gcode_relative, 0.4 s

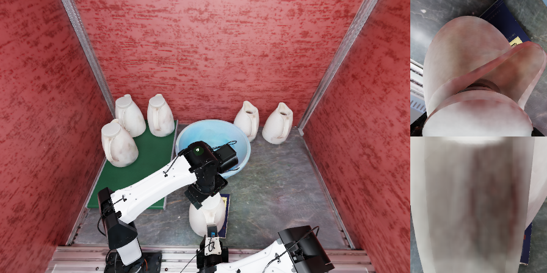R 60 24 112, 83 4 -56, 6 -100 1, 23. L 163 33 240, 6 -10 -99, 61 -78 11, 76. Camera -125 66 867, 67 -3 -74, -2 -100 3

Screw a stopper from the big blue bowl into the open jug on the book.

T1 G91 G1 X0.0 Y0.0 Z0.0 A0.0 B0.0 C0.0 S0.0
T2 G91 G1 X0.1 Y-4.4 Z-7.6 A3.7 B2.0 C0.5 S36.0
